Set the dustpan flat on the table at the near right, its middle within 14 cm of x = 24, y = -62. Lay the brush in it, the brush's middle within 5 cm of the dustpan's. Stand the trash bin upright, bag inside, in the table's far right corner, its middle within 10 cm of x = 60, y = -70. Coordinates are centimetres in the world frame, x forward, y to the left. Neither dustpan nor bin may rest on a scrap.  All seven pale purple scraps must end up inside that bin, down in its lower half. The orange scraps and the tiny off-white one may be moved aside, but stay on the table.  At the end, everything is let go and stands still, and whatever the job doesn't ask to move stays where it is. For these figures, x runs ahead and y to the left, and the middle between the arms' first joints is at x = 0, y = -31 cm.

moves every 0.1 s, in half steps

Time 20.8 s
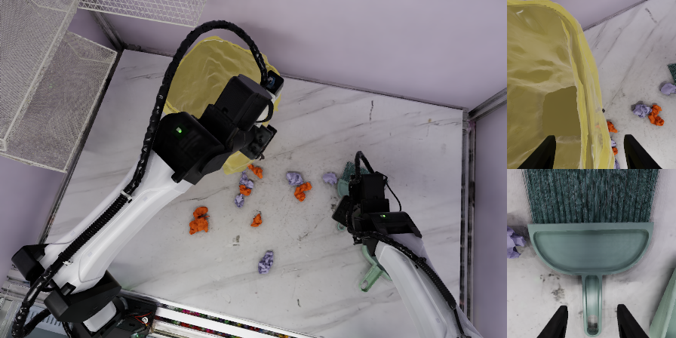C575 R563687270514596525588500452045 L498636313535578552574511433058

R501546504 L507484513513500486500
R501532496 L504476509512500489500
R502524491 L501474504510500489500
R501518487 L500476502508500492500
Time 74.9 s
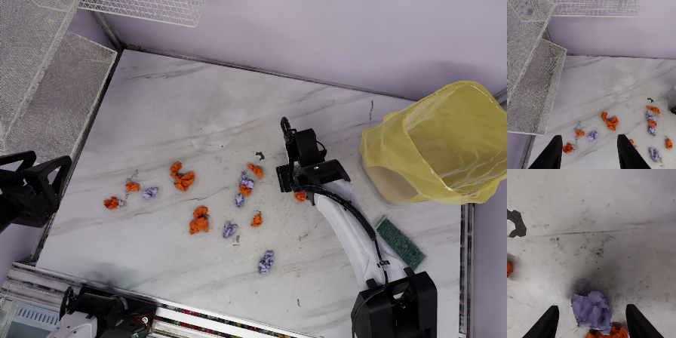C575 R526689296491595529596500529061 L420598280516555582597505478046

R501522485494496501491
R502514491494498501491
R501506498498498500491
R502502500498500500491
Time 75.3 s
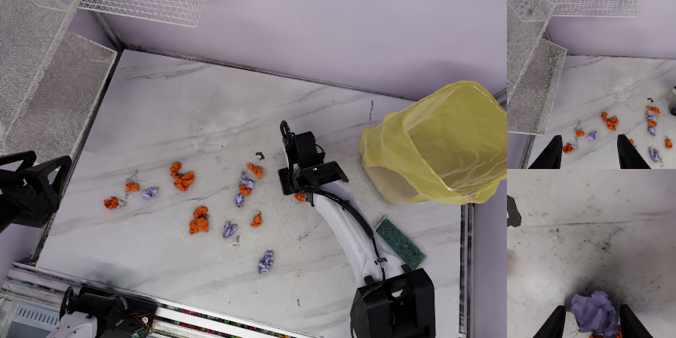C575 R526691295490596527595501530048 L420598280516555582597505478046

R504500501500500500491
R504498501500502500491
R504498501500502500491
R502498500500502500491
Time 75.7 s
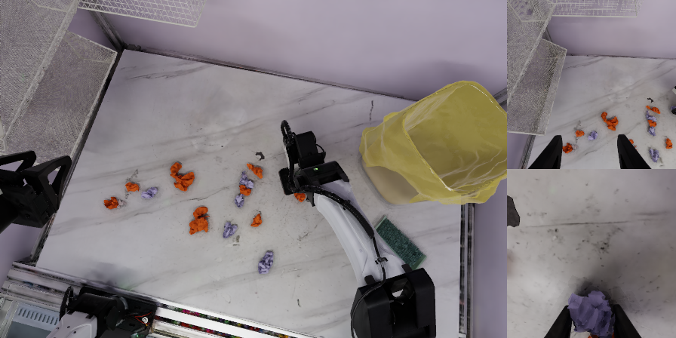C575 R526691295490596527595501530035 L420598280516555582597505478046

R500498500500500500491
R500498500500500500491
R500500500500500500491
R500498500500500500491
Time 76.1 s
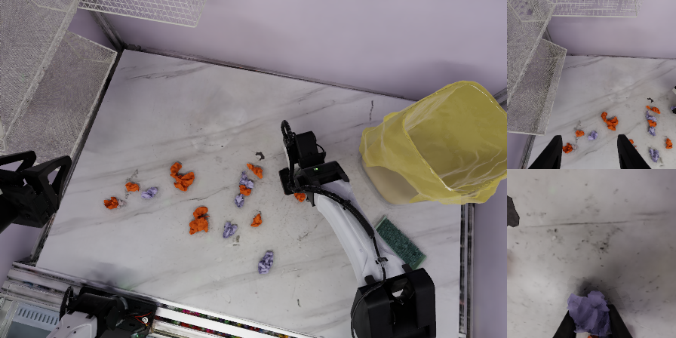C575 R526691295490596527595501530026 L420598280516555582597505478046

R500500500500500500491
R500500500500500500495
R500500500500500500495
R501466496500500500495
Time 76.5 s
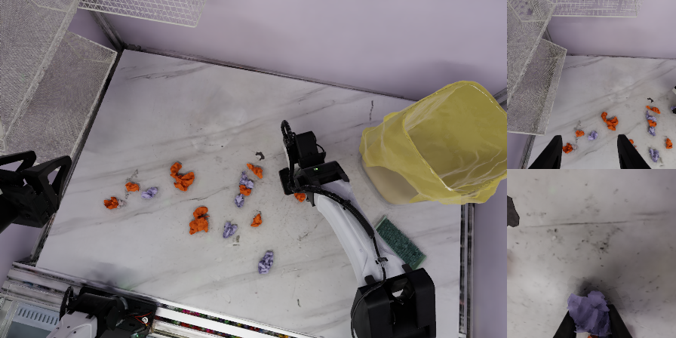C575 R526691295490596526595501530026 L420598280516555582597505478046

R502434491500500500506
R503402489
R502372493
R501384498509500502500
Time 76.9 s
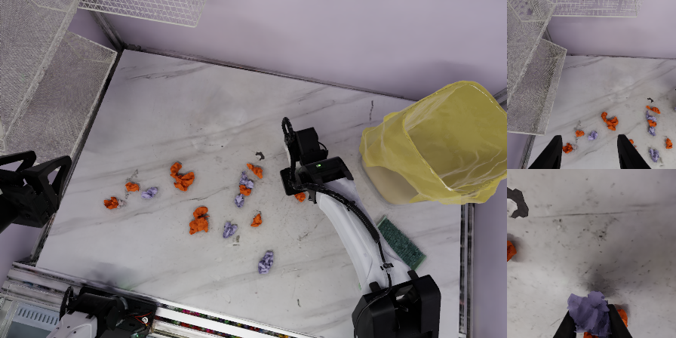C575 R527684293491597523595502530026 L420598280516555582597505478046

R500410500509500502500
R501444498506500500500
R501462498
R500464502
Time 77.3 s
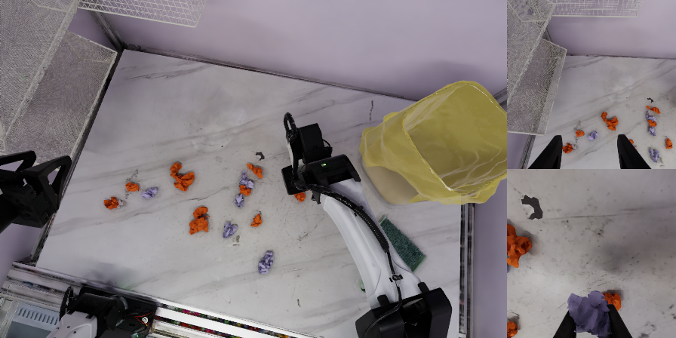C575 R527680292491597523595502530026 L420598280516555582597505478046

R499464504506500500500
R498464507509500502500
R498466509509500502500
R500474506506500500500
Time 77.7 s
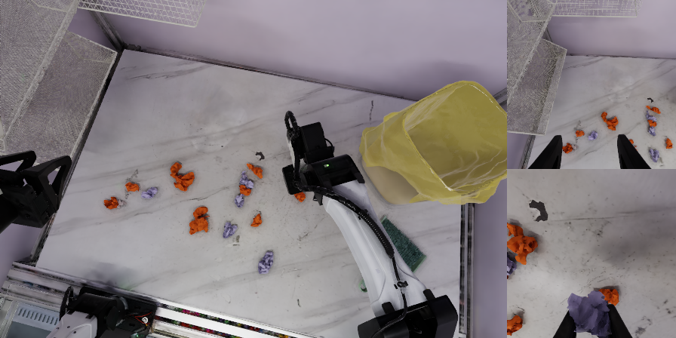C575 R527675292490596526595502530026 L420598280516555582597505478046

R499490504
hold
R501508498
R501508498
R502508500
R500508500
R500508500
R500508500
R500508500
R500508500
R500508500
R520466499508506500500
R543426500517514502500
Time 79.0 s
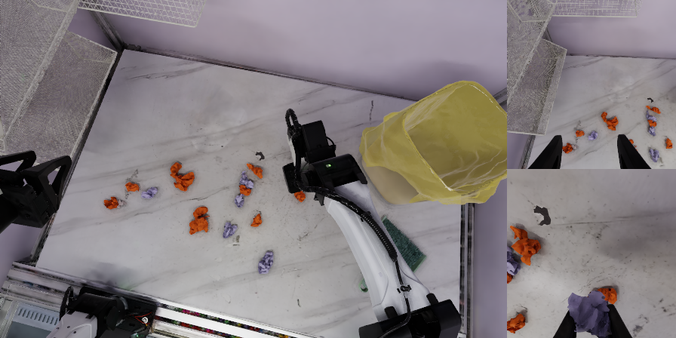C575 R527673293490596527596501530026 L420598280516555582597505478046

R564386499523520502500
R576356498530526503500
R575350496532528502500
R570360493530526503500
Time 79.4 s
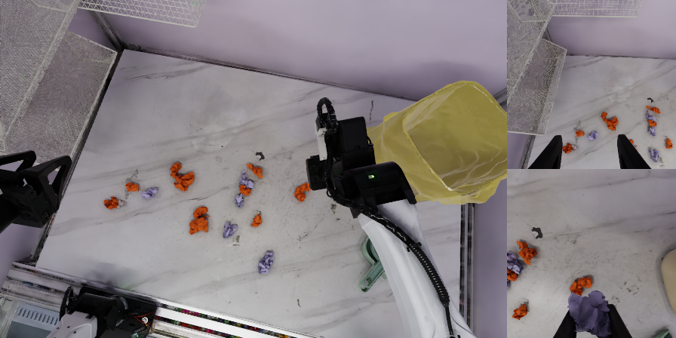C575 R538654293493591541598498519026 L420598280516555582597505478046

R569366495527526502500
R569360497530528503500
R578360497532528502500
R583360494532528504500
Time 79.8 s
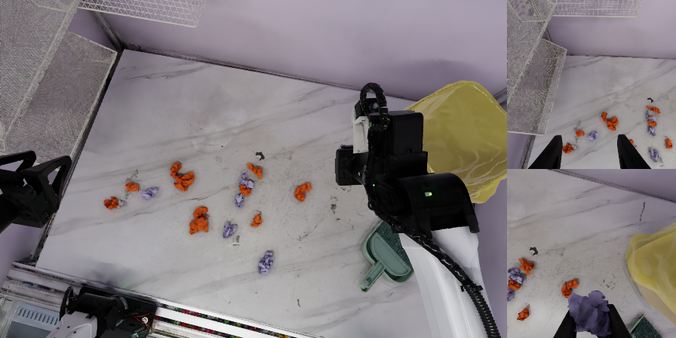C575 R550635293499584554600497506026 L420598280516555582597505478046

R593378491530528503500
R597396492525528502500
R593424491517524502500
R587440493511520501500
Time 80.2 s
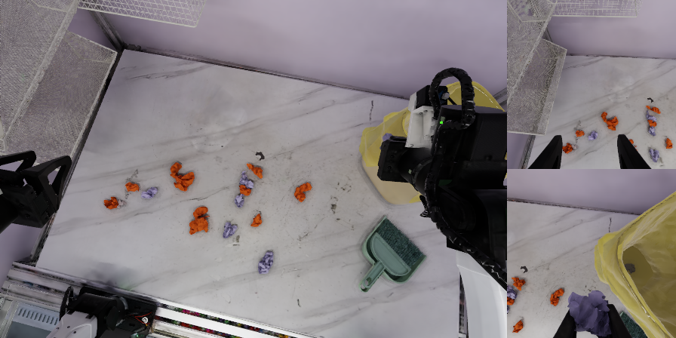C575 R565621292507578562600498492026 L420598280516555582597505478046

R583456494507518502500
R581470494502514501500
R580490499499512502500
R579504503497510503500
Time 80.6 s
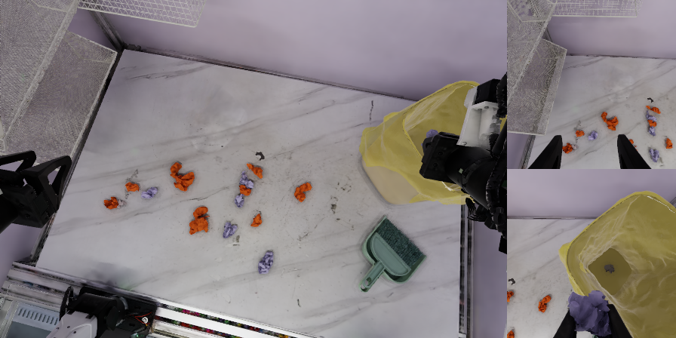C575 R580615290514577563598498481026 L420598280516555582597505478046

R578514505497510503500
R578512507497510503500
R572522517497508503500
R568532526497508503500
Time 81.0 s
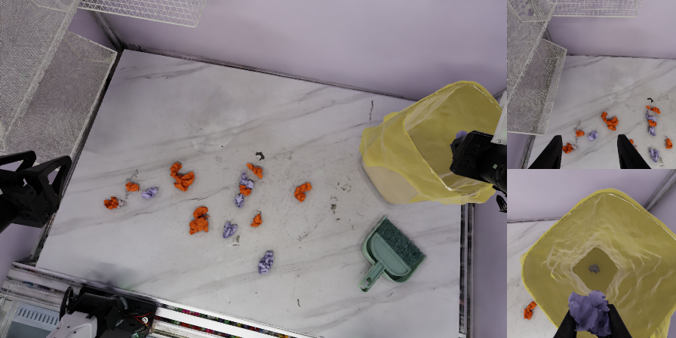C575 R594617291518579559596497473026 L420598280516555582597505478046

R552554535493502506500
R537566542491500506500
R522572548491496506500
R515574552493496506500
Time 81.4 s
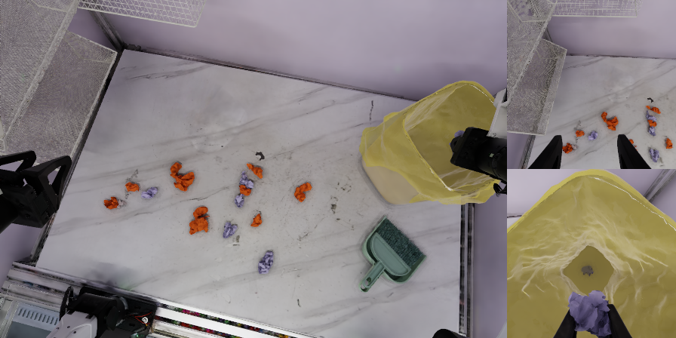C575 R600628296517584552596498472026 L420598280516555582597505478046

R513572550495496505500
R513570552497498505500
R511570545495498505500
R509574535491498506500
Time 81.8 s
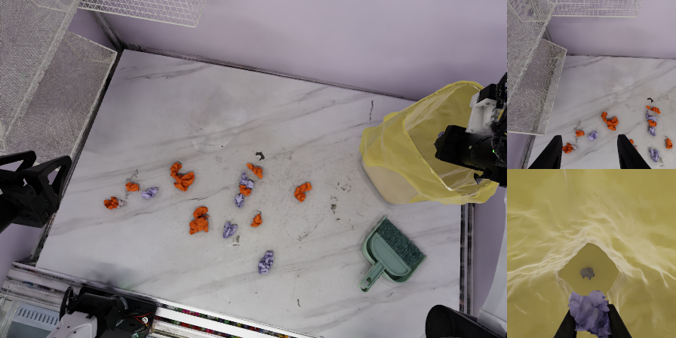C575 R602641300515588546596498473026 L420598280516555582597505478046

R502578518487498507500
R499582504483498508500
R496586493480500509500
R496598484473500509500
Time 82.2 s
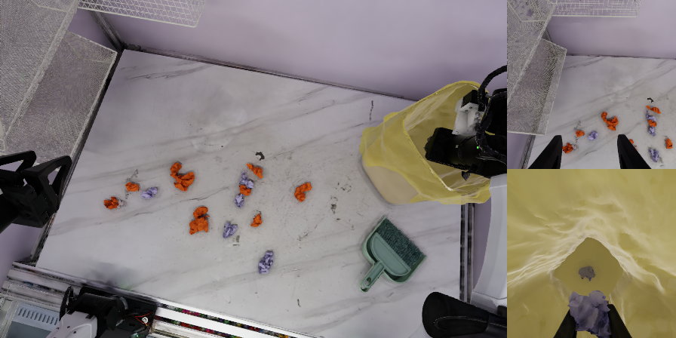C575 R602651301512591539596499473026 L420598280516555582597505478046

R501612477464502505500
R505616470456502498500
R508608467457502494500
R510586473465502490500
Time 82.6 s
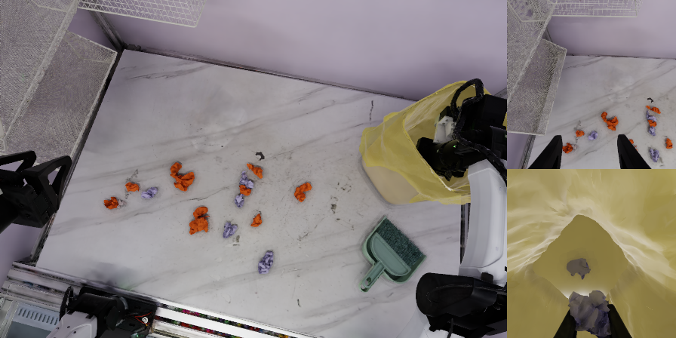C575 R603668298512597521596494472026 L420598280516555582597505478046

R507552478477502491500
R503542489483500490500
R500540494485500491500
R499548494486498493500
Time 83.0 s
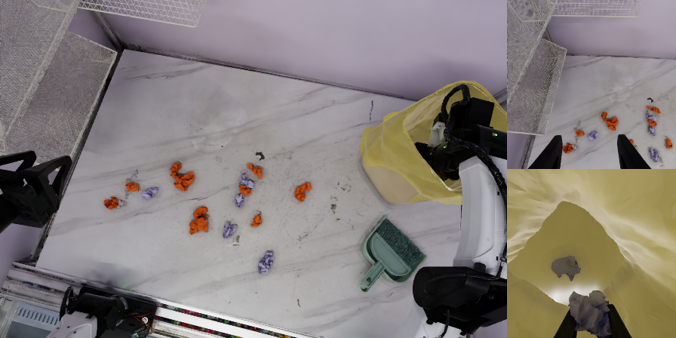C575 R605673296517598513595488472026 L420598280516555582597505478046

R497542495488500495500
R499538494491500496500
R499538494491500496500
R496544493489500497500
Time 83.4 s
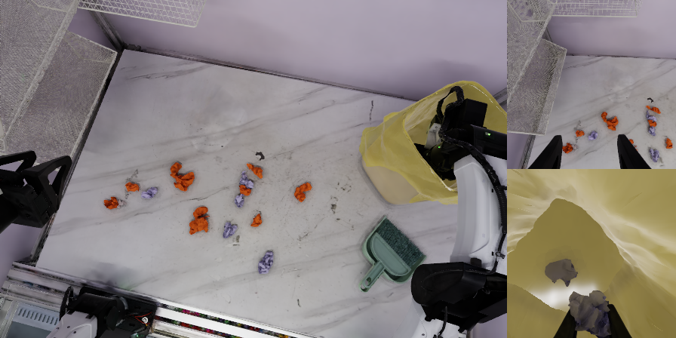C575 R606675296519598512595485472025 L420598280516555582597505478046

R496546493487500497500
R494550491487500497500
R494550491487500497500
R494538493489500499500
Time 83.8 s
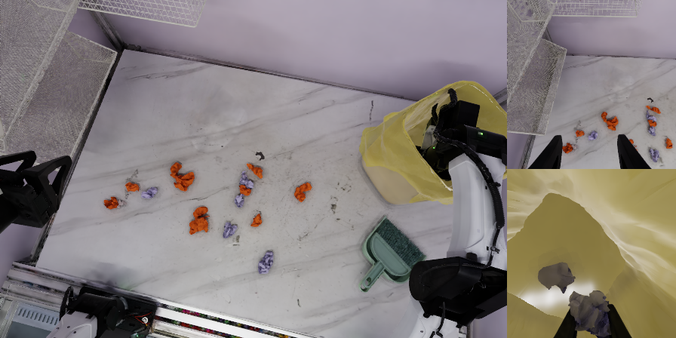C575 R606678296520598509595483473025 L420598280516555582597505478046

R494532493491500498500
R492530492492500500500
R492526494494500500517
R492526494494500500517
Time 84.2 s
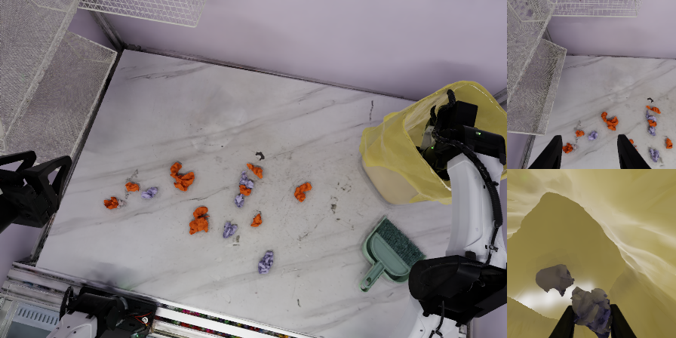C575 R606679296521597508595482473036 L420598280516555582597505478046

R492526492492500500511
R492520494494500500500
R495516495
R497510495
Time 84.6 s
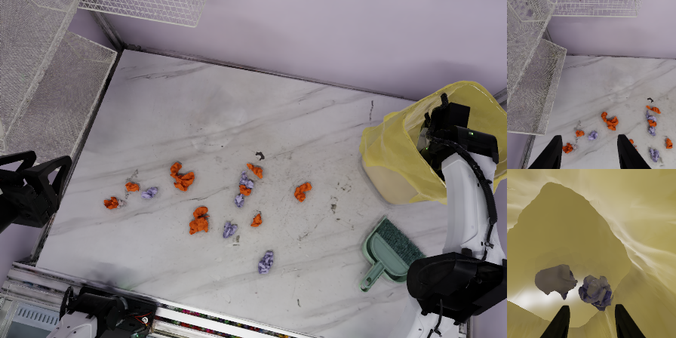C575 R605681295521598506595481474042 L420598280516555582597505478046

R500506498
hold
hold
hold
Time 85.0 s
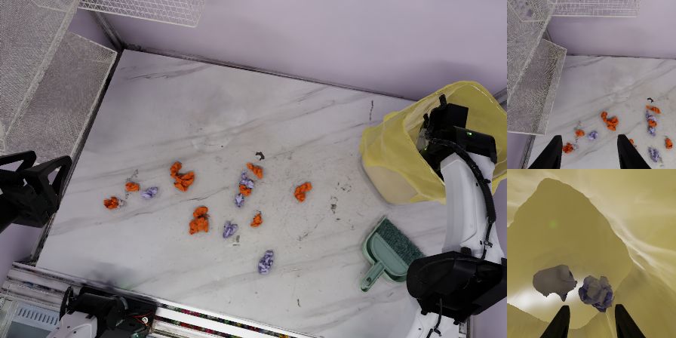C575 R605682295521598505594481473042 L420598280516555582597505478046

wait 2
R495464503508500506500
R491428506515498511500
R485396514527498516500
R483364523540496519500
R483340531552496518500
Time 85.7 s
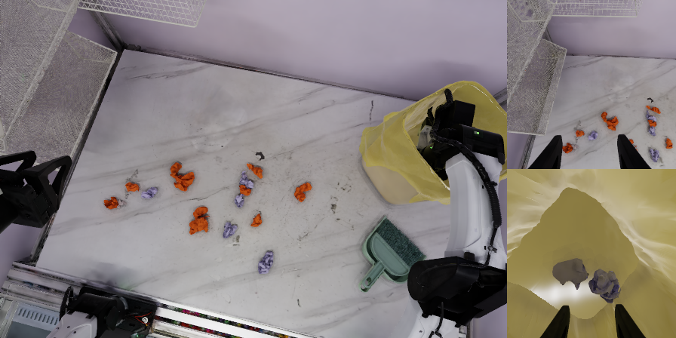C575 R602676297514598511596489473042 L420598280516555582597505478046

R494358524544496512500
R497362530548496511500
R499362531548496503500
R503342538553496497500
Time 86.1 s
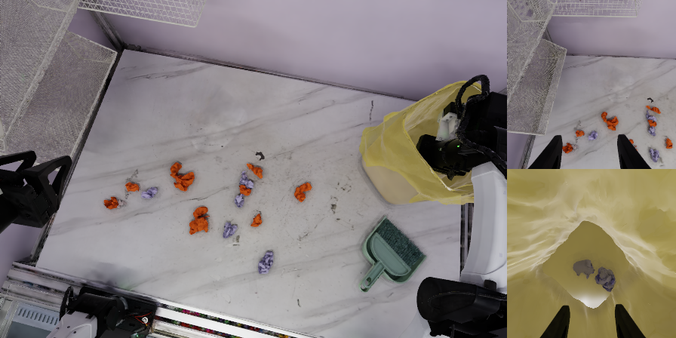C575 R602660300511595529596497472042 L420598280516555582597505478046

R503316520553496491500
R503340512545496491500
R501330496545496491500
R494328475541498492500
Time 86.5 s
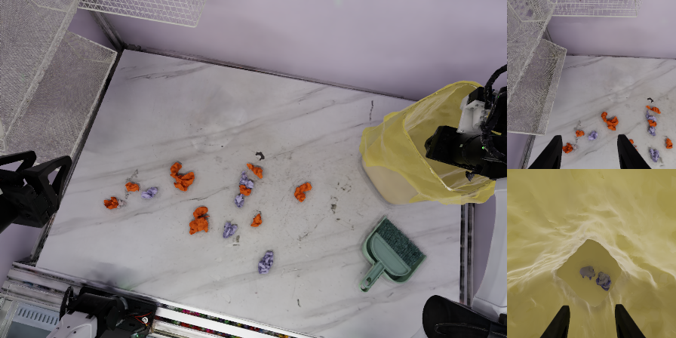C575 R601643301514589544596498472042 L420598280516555582597505478046

R488324451539498490500
R491360457531498492500
R470376452528498495500
R454394454524498496500
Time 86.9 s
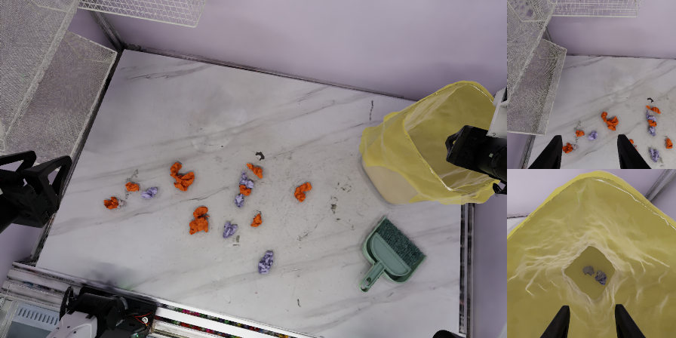C575 R599625294517582554596498472042 L420598280516555582597505478046

R432420457518498500500
R416426467516498500500
R407442476516500500500
R411458481515502501500
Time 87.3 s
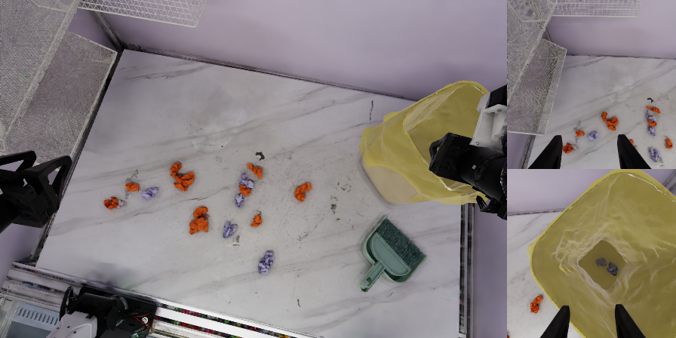C575 R585621289515582555597499474042 L420598280516555582597505478046

R417474481513506503500
R423470488517506502500
R426472492517508502500
R428474491517508502500
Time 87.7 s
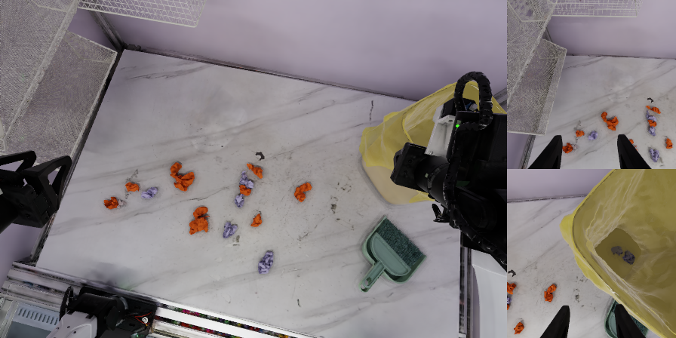C575 R570625287514584553597500475042 L420598280516555582597505478046

R430480493513508503500
R432488492511508503500
R434494492509508504500
R436504491505508505500
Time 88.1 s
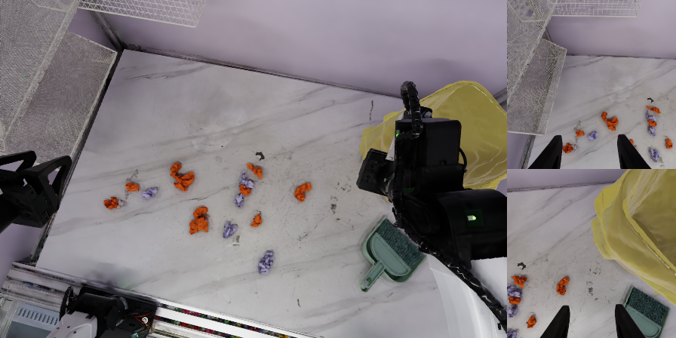C575 R557630285514585550597499474042 L420598280516555582597505478046

R436508491505508505500
R436514493503508505500
R437524495501506506505
R435528497500506506505
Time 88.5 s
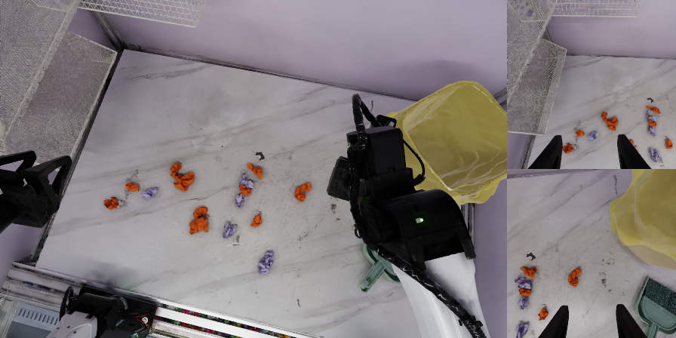C575 R546634283513587547596500473045 L420598280516555582597505478046

R436536501499506504500
R435542502497506505500
R432542500497506505500
R432538500497508505500
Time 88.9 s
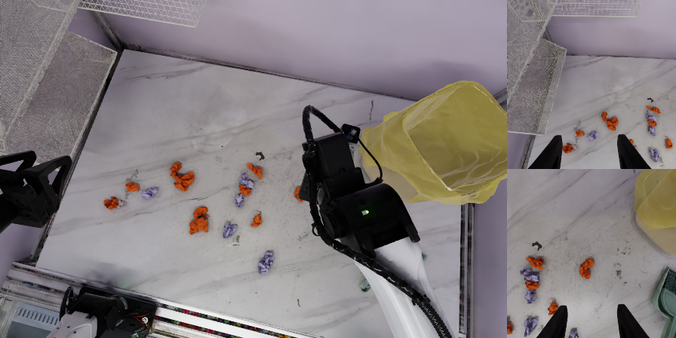C575 R534643281512590542596500473046 L420598280516555582597505478046

R432538500497508505500
R432538500495506505500
R432536500496506507500
R432532500498506507500
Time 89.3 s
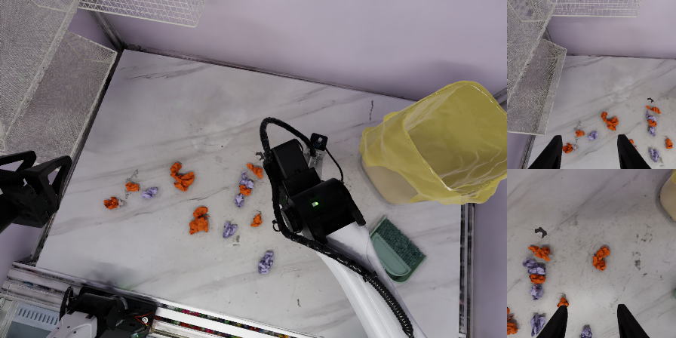C575 R523653280512593535596498472046 L420598280516555582597505478046

R428524501498506509500
R424522500498506509500
R424524500496506509500
R425530496494504510500
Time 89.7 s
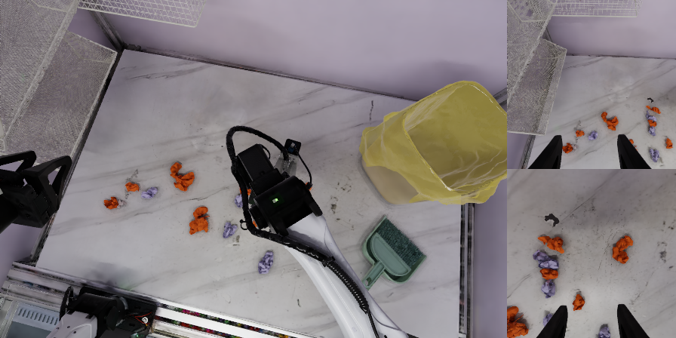C575 R511661279512594532596498471046 L420598280516555582597505478046

R426532494492504510500
R426532492492504510500
R446514497496504509500
R450510496496504509500
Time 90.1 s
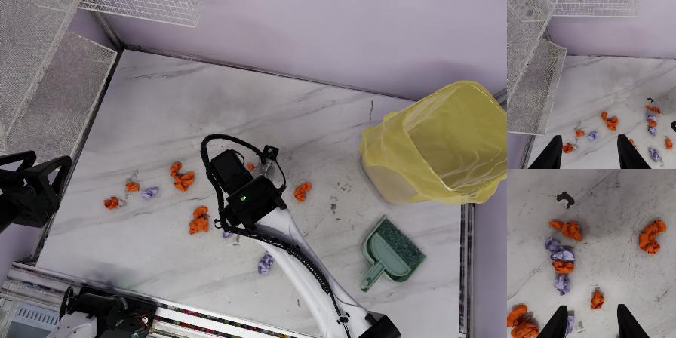C575 R501668278511596527595498470046 L420598280516555582597505478046

R456508497496504507500
R454508497496504507500
R464506495496502507500
R469504491495502505505
